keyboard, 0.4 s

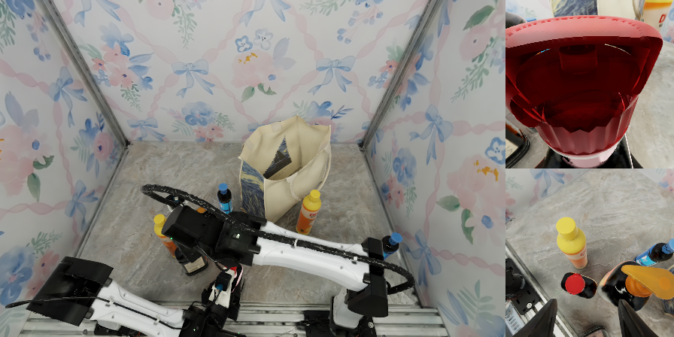R -155 581 276, -49 71 50, 70 -1 71, 57. L -56 742 207, 33 30 89, 94 1 -35, 39. Camera 856, 0 77 64, 100 0 0

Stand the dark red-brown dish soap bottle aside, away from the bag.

R> a41 f24 w20 i2 e1 j1 L> x39
